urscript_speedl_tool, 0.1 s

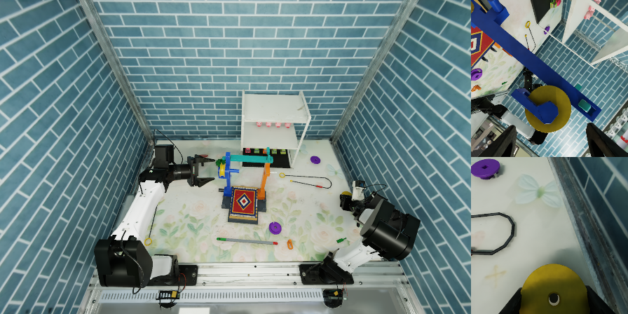R 554 861 447, 13 62 77, 98 1 -17, 55. L -90 613 436, 90 32 31, 5 -76 64, 70. Camera 892, 0 78 63, 100 0 0

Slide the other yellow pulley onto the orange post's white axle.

speedl(in_tool([-0.007, 0.004, 0.006, 0.00, 0.00, 0.00]), a=5) # right
rq_move(215) # right
speedl(in_tool([0.000, 0.000, 0.000, 0.00, 0.00, 0.00]), a=5) # left
rq_move(60) # left
